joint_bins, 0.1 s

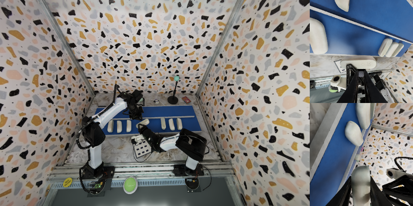R joints 61 99 36 42 26 -94, 281 35 114, 81 50 -30, 11 36 93, 35. L joints -35 114 111 -78 16 -54, 310 32 182, -2 -32 -95, 30 -90 30, 11. Camera -139 -40 873, 66 -4 -75, -3 -100 3

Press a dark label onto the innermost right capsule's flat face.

128 128 128 127 128 128 53 127 129 129 127 127 127 16
